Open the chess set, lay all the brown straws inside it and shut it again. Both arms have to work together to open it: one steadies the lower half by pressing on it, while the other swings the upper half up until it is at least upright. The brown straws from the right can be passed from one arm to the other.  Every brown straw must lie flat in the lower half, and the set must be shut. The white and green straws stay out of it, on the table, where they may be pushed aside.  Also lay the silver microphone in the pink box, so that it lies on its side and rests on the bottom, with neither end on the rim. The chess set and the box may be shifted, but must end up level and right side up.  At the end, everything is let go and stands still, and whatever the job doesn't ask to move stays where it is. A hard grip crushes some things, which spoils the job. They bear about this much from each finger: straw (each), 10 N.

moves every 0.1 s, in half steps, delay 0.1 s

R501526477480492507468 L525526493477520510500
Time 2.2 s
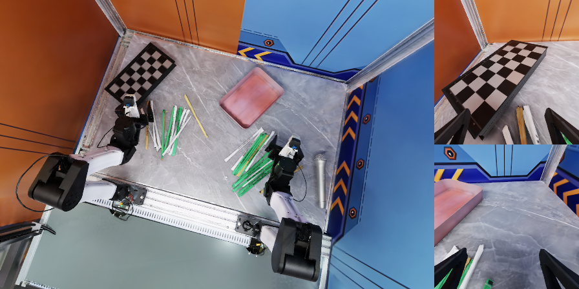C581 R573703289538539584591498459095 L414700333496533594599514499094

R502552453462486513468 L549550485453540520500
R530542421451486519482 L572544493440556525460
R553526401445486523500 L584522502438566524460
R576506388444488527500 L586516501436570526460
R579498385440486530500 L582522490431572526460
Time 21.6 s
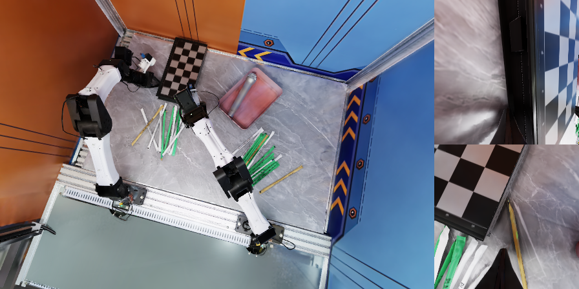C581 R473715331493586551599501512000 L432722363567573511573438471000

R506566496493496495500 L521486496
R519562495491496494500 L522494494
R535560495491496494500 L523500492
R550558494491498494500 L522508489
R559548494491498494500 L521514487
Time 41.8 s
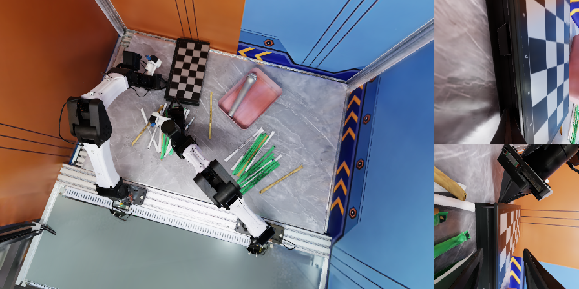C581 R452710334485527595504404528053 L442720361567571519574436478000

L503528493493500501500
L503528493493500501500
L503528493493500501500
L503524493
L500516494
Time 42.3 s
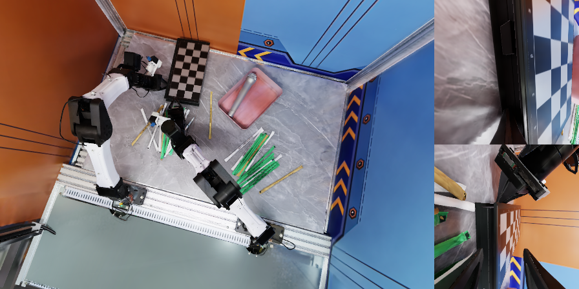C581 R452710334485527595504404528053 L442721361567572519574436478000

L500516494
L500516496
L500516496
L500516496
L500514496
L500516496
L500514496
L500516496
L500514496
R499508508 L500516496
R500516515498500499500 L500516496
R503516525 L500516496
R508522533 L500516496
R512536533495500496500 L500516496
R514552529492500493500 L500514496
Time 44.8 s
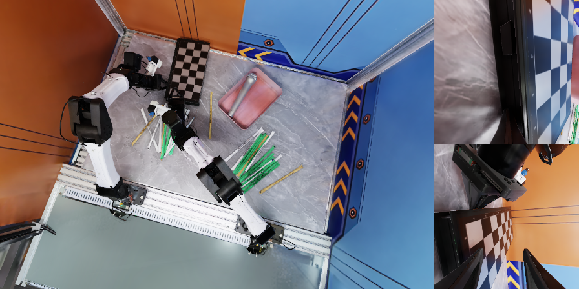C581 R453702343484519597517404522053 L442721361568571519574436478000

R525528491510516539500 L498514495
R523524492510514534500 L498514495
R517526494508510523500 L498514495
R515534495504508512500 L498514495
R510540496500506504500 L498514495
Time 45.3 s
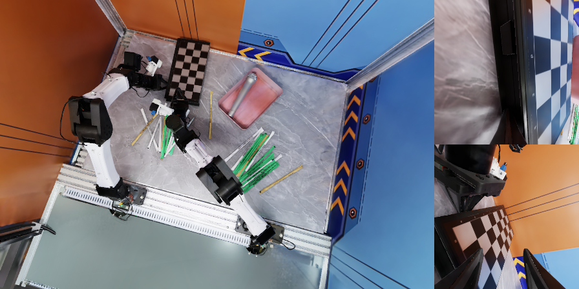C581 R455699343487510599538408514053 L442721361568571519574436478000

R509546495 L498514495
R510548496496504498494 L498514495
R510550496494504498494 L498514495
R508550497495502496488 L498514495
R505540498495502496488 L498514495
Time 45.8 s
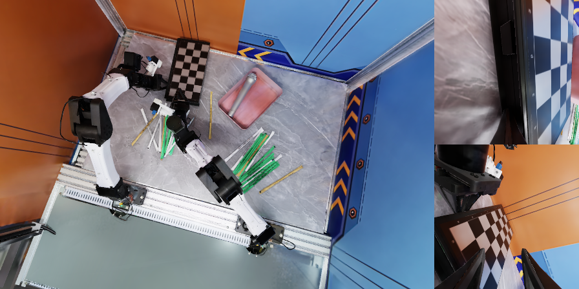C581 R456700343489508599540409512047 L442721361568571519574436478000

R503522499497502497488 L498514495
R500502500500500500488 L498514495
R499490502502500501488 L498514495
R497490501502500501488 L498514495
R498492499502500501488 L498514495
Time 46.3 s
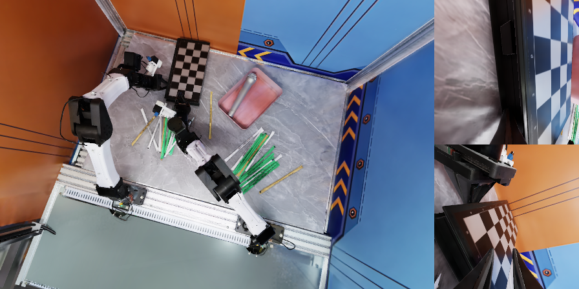C581 R457705342490511599539409514024 L442721361568571519574436478000

R497492501502500501488 L498514495
R499492502502500501491 L498514495
R499492502500500500493 L498514495
R499494502500500500495 L498514495
R499494502 L498514495
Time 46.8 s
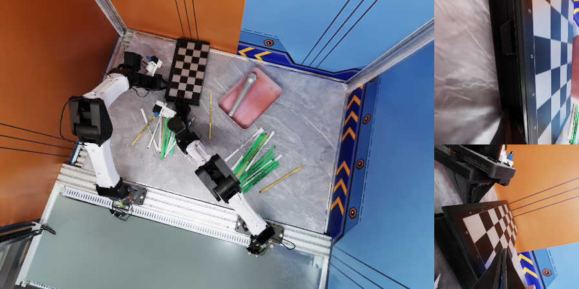C581 R457705342490511599539409514002 L442721361568571519574436478000

R497494501 L498514495
R497494501 L498514495
R499494502 L498514495
R499494502 L498514495
R499494502 L498514495
R498494499 L498514495
R500494500 L498514495
R500496500 L498514495
R500494500 L498514495
R500494500 L498514495
R498494499 L498514495
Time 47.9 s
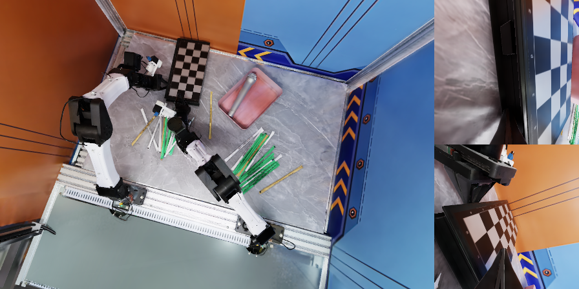C581 R457705342490511599539409514000 L442721361568571519574436478000

R498492499 L498514495
R500492500 L498514495
R500492500 L498514495
R500492500 L498514495
R500492500 L498514495
R496496483501500498500 L498514495
R493500465500498496500 L498514495
R487512452492494482540 L498514495
R481520447489490469540 L498514495
R479518466485486457537 L498514495
R485522483482484449515 L498514495
R490522498483484452508 L498514495
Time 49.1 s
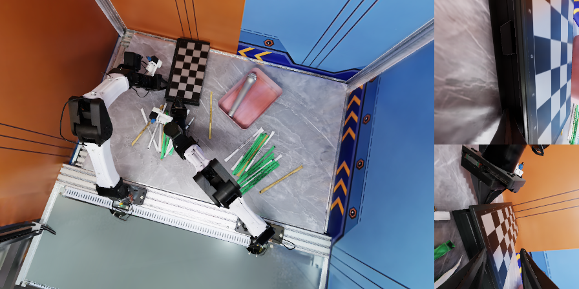C581 R454705335487517598527406520049 L442721361568571519574436478000

R489520506485486457500 L498514495
R492522510491488470500 L498514495
R497526512492492482500 L498514495
R503530508495496487500 L498514495
R504532506495496491500 L498514495
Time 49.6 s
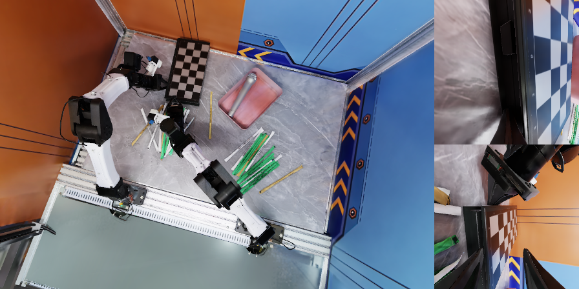C581 R452706336486524596508404526053 L442721361568571519574436478000

R504532502495496491500 L498514495
R500536500494496493500 L498514495
R502536505494496493500 L498514495
R504534512494498493500 L498514495
R505534519496498494500 L498514495
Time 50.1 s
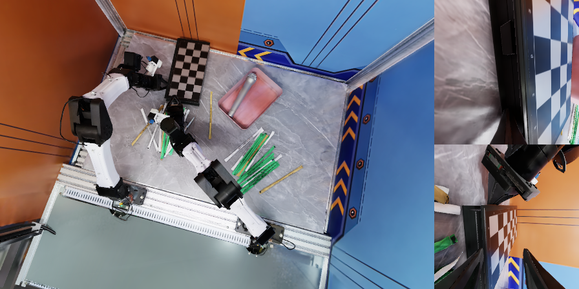C581 R452706337485525596507404526053 L442721361568571519574436478000

R506538522494498493500 L498514495
R509550521493498491500 L498514495
R508562518491496490500 L498514495
R508570518489496489500 L498514495
R506572517489496489500 L498514495
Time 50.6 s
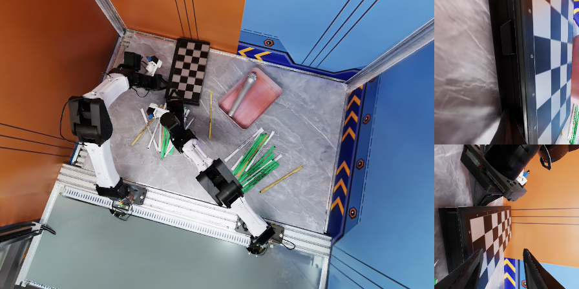C581 R453701341485522596509403524053 L442721361568571519574436478000

R506568511491498490500 L498514495
R504566506491496490500 L498514495
R502566501491496490500 L498514495
R502564501490496492500 L498514495
R502564501490498492500 L498514495
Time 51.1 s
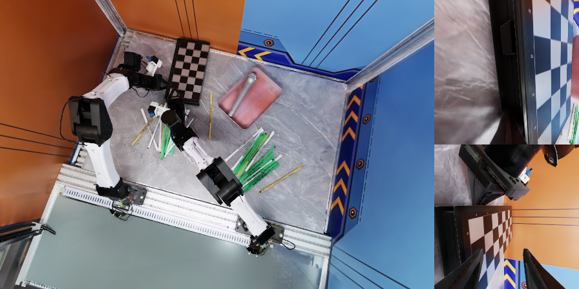C581 R453702343485523596508403524053 L442721361568571519574436478000

R502564501492498493500 L498514495
R504558500492498493500 L498514495
R503540497494498493500 L498514495
R503526497495498496500 L498514495
R503524497495500496500 L498514495
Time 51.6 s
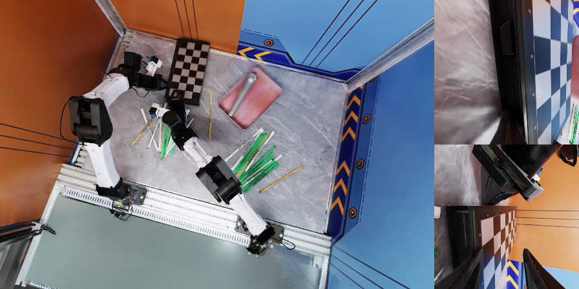C581 R453706343485525596506404526053 L442721361568571519574436478000

R503524497495500496500 L498514495
R503524497495500496500 L498514495
R503524497495500496500 L498514495
R504524495495500496500 L498514495
R504524495493500495500 L498514495
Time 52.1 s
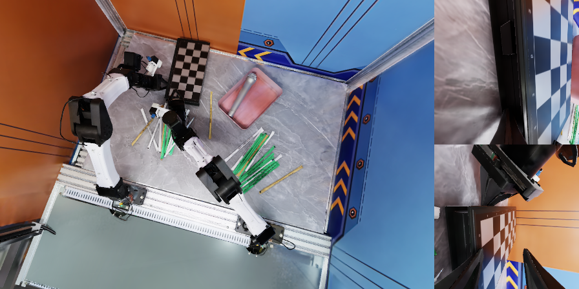C581 R453706343485524596506403525053 L442721361568571519574436478000

R504522495493500495500 L498514495
R504524495493500495500 L498514495
R504522495493500495500 L498514495
R504522495493500495500 L498514495
R504522495495500496500 L498514495
R503518497 L498514495
R503518497 L498514495
R503518497 L498514495
R503518497 L498514495
R503518497 L498514495
R503518497 L498514495
R503518497 L498514495
R503518497 L498514495
R503518497 L498514495
R503518497 L498514495
R503504493 L498514495
R504490491 L498514495
R501484481 L498514495
R501480472496502498500 L498514495
R497484464 L498514495
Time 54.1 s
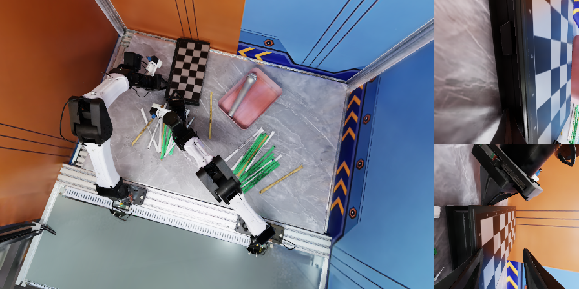C581 R453706343484524596507403525053 L442721361568571519574436478000

R492488462496502498500 L498514495
R491498468 L498514495
R488508476 L498514495
R490514483 L498514495
R486486498504500506500 L498514495
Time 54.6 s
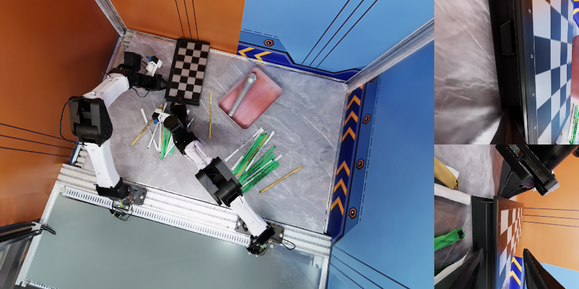C581 R455713338487530594502405530053 L442721361568571519574436478000

R485462511511500511500 L498514495
R486468514510500508500 L498514495
R485468511510500508500 L498514495
R484468508510500508500 L498514495
R487466505510500508500 L498514495
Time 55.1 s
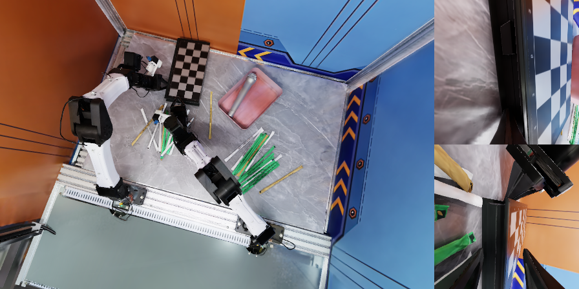C581 R454715338486531594502405531053 L442721361568571519574436478000

R487464505509500506500 L498514495
R490464504509500506500 L498514495
R490464504509500506500 L498514495
R490464504509500506500 L498514495
R490464504509500506500 L498514495
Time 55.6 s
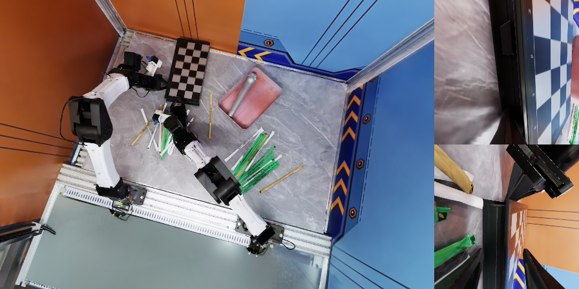C581 R454715338485531594503405532053 L442721361568571519574436478000

R491464505509500506500 L498514495
R494466509509502506500 L498514495
R494466509509502506500 L498514495
R495466507509502506500 L498514495
R495466507509502506500 L498514495
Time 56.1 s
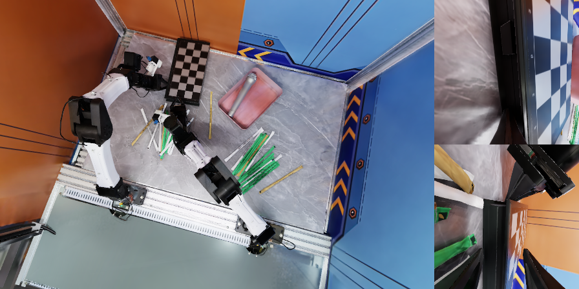C581 R454715338486531594502405532053 L442721361568571519574436478000

R493466506509500506500 L498514495
R493468506508500507500 L498514495
R493470506508500507500 L498514495
R494472504508500507500 L498514495
R494474504506500507500 L498514495
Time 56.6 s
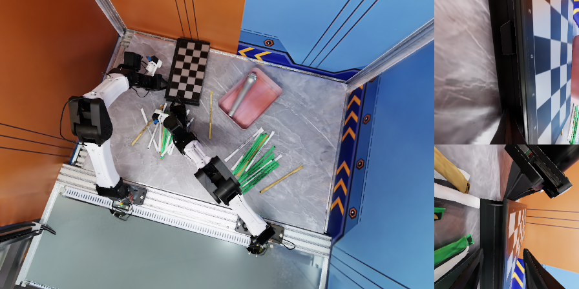C581 R454714339486530594502405531053 L442721361568571519574436478000

R495478502504500506500 L498514495
R497482501 L498514495
R497486501 L498514495
R498488499 L498514495
R500490500 L498514495
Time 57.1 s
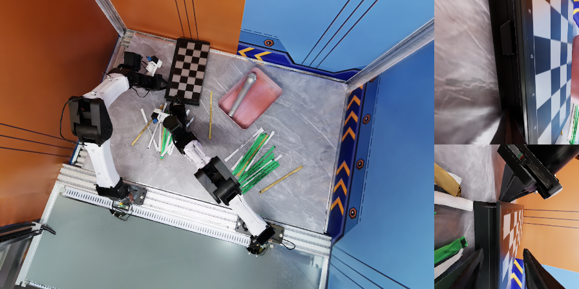C581 R454712339486528595504404529053 L442721361568571519574436478000

R500490500 L498514495
R500490500 L498514495
R500490500 L498514495
R500490500 L498514495
R500490500 L498514495
R500492500 L498514495
R500494500 L498514495
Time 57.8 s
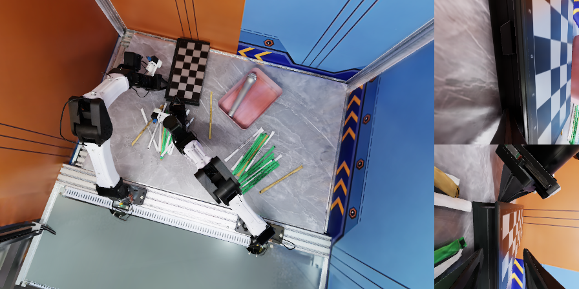C581 R453712339485528595505404529053 L442721361568571519574436478000

L498514495
L498514495
R500504500 L498514495
R500504500 L498514495
R500504500 L498514495
R500504500 L498514495
R500504500 L498514495
R500504500 L498514495
R500504500 L498514495
R500504500 L498514495
R501506503 L498514495
R502508505 L498514495
R503508508 L498514495
R503512510 L498514495
R502514512 L498514495
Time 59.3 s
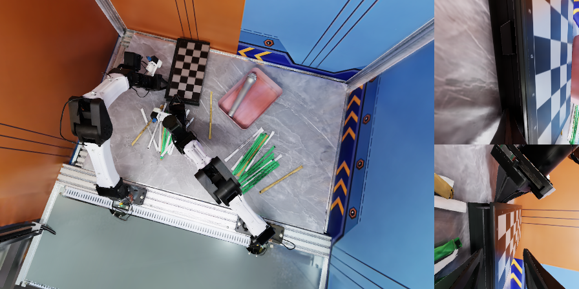C581 R453710339485527595505404528053 L442721361568571519574436478000

R502518512 L498514495
R506524511 L498514495
R508530512498500495500 L498514495
R510534513496500494500 L498514495
R511534515496500494500 L498514495
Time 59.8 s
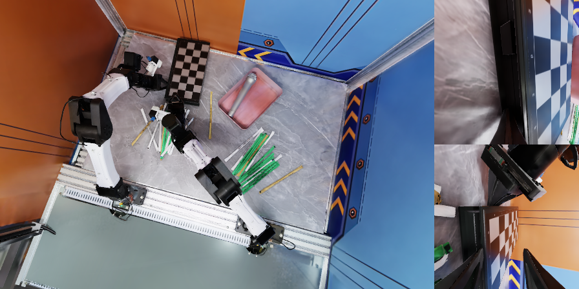C581 R452708340485525596507404526053 L442721361568571519573436478000

R512532518496500494500 L498514495
R515534521496502494500 L499514493
R517536518496502494500 L499514493
R518544514495502491500 L497514492
R514556508493502491500 L497514492
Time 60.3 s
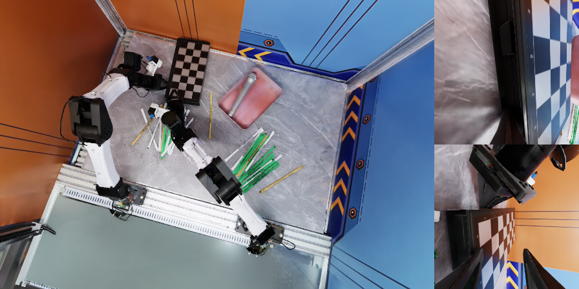C581 R452705342484524596508404525053 L442721361568571519573435478000

R507556503493500491500 L499514493
R507556503493500491500 L499514493
R508556501493500491500 L497514492
R506552500493500491500 L497514492
R508540501494500493500 L499514493
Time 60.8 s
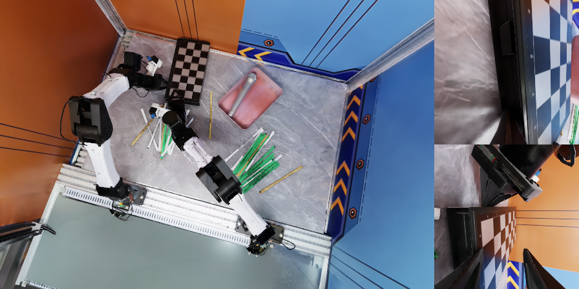C581 R453706343484524596507404525053 L442721361568571519573435478000

R509538499494500493500 L499514493
R510538497492500493500 L497514492
R509538495491500494500 L499514493
R510538496491502494500 L497514492
R509538495491502494500 L497514492
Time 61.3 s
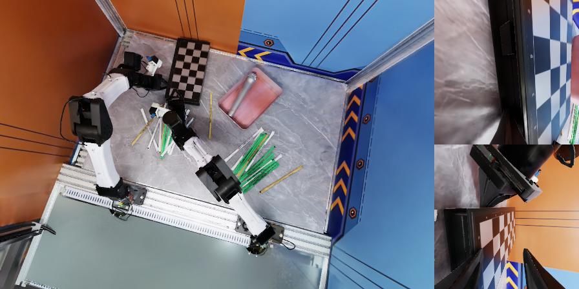C581 R453706344484522596507403524053 L442721361568571519573435478000

R509536495491500494500 L499514493
R509536495490500494500 L497514492
R509536495490500494500 L497514492
R509536495490500494500 L499514493
R509532495491500494500 L499514493
R509532495491500494500 L497514492
R509532495491500494500 L499514493
R509532495491500494500 L499514493
R509532495491500494500 L497514492
R509532495491500494500 L497514492
R509532495491500494500 L497514492
R509532495491500494500 L497514492
R509532495491500494500 L497514492
R509532495491500494500 L499514493
R507518494491500494500 L499514493
R507506494491500494500 L497514492
R498500488491498494500 L497514492
R489494485491498494500 L499514493
R480496479491496494500 L497514492
R472496473491494494500 L497514492
R463496468493492495500 L497514492
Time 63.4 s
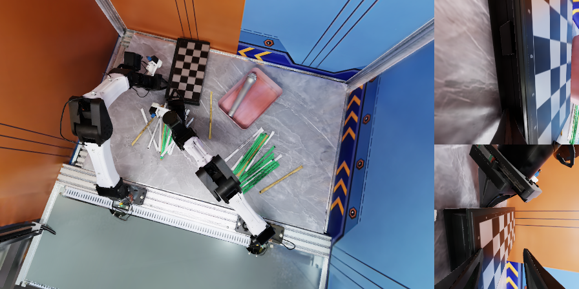C581 R453706344484522596507403524053 L442721361568571519573435478000

R460498466493492495500 L499514493
R462508467493492495500 L499514493
R463518470493490495500 L497514492
R466522471493490495500 L497514492
R469526475493492495500 L499514493
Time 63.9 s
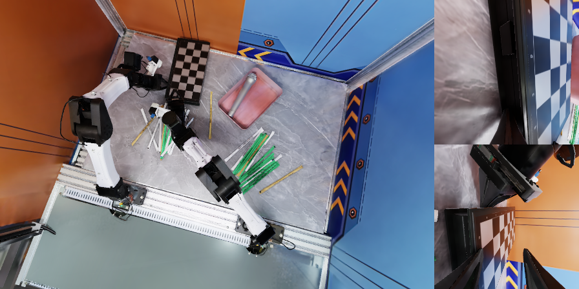C581 R452706343485522596507403523053 L442721361568571519573435478000

R469526475493492495500 L499514493
R469526475493492495500 L497514492
R469526475491490494500 L497514492
R469526475491490494500 L497514492
R469524475491490494500 L497514492
R471526475491492496500 L499514493
R474524479491492496500 L497514492
R476524479491492496500 L497514492
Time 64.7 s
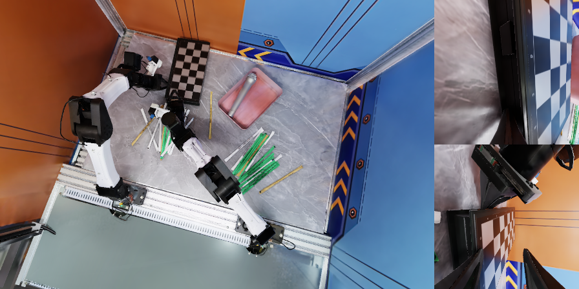C581 R452706343485522596507403523053 L442721361568571519573435478000

R476524479491492496500 L499514493
R476524479491492496500 L497514492
R476524479491492496500 L497514492
R476524479491492496500 L499514493
R476524479491492496500 L497514492
R476526479491492496500 L497514492
R476524479491492496500 L499514493
R476524479491492496500 L499514493
R476526479491492496500 L497514492
R477510478491490496500 L497514492
R477496478489490495500 L499514493
R473476476491490496500 L497514492
R471456475491490496500 L497514492
R465456470493488497500 L499514493
R459456468496488500500 L497514492
R462454476500490504500 L497514492
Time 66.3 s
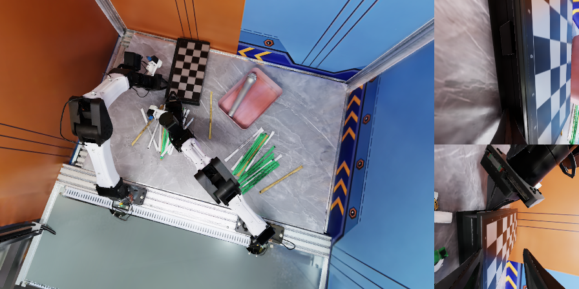C581 R450709340484530594501405530053 L442721361568571519573435478000

R473416498514496514500 L499514493
R482398518523500522500 L499514493
R485408520523500522500 L497514492
R486418523523500522500 L497514492
R486428523523500522500 L497514492
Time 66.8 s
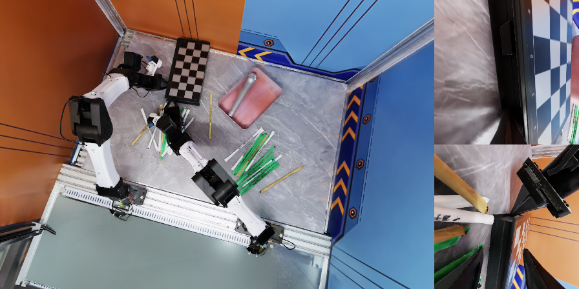C581 R448715335483537591494407537053 L442721361568571519573435478000

R488438523521500522500 L499514493
R493446523520502519500 L497514492
R497448523518502518500 L497514492
R501452524516502515500 L497514492
R504456523514502514500 L499514493
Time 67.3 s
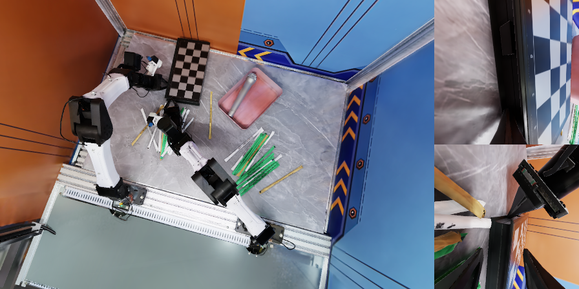C581 R447715336482533593497406533053 L442721361568571519573435478000

R505460524514504514500 L499514493
R505460524512504513500 L497514492
R506460522512502513500 L497514492
R506460522511502511500 L497514492
R507460520511502511500 L499514493
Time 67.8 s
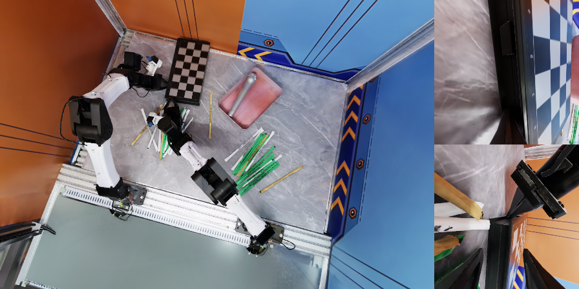C581 R447715337482532593498405532053 L442721361568571519573435478000

R507460520511502511500 L499514493
R507460520511502511500 L497514492
R507462520511504511500 L497514492
R506462517509504510500 L497514492
R505464515510504508500 L497514492
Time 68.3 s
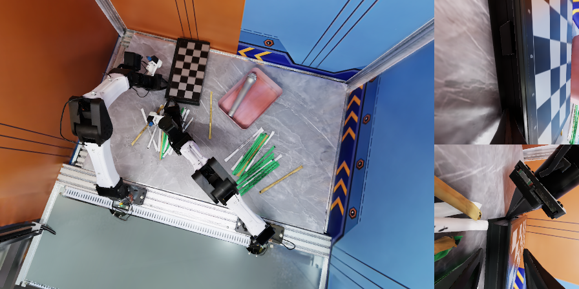C581 R447715337480531593500405532053 L442721361568571519573435478000

R500464511508504507500 L497514492
R495466507508502507500 L499514493
R494466504509502506500 L499514493
R492466503507502505500 L497514492
R492468503507502505500 L497514492
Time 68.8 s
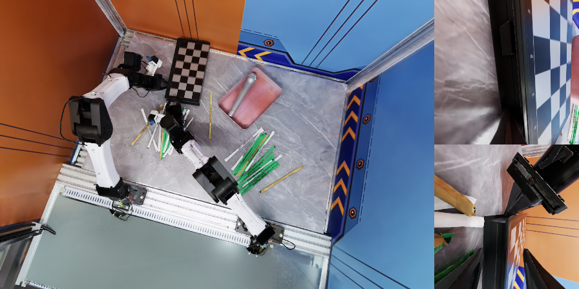C581 R449715339481531593501405531053 L442721361568571519573435478000

R490468503507500505500 L497514492
R491474501507500505500 L499514493
R494480500505500504500 L497514492
R496480500 L497514492
R496482500 L497514492
